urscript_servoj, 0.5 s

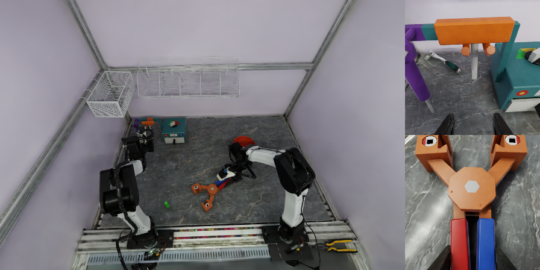R joints 26 113 69 -48 -45 -94, 244 -47 28, -35 61 -71, 87 49 0, 40. L joints 13 99 47 30 13 5, 476 367 128, 93 -4 -38, -4 -100 -1, 40. Camera -106 77 873, 63 -2 -78, -3 -100 0
servoj([0.4624, 1.9793, 1.1991, -0.8420, -0.7792, -1.6383]) # right
rq_move(148) # right
servoj([0.2182, 1.7225, 0.8137, 0.5232, 0.2329, 0.0957]) # left
rq_move(150) # left

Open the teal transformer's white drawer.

servoj([0.4663, 1.9792, 1.2006, -0.8416, -0.7521, -1.6341]) # right
rq_move(255) # right
servoj([0.0344, 1.6893, 0.8236, 0.3274, 0.0232, 0.0108]) # left
rq_move(148) # left
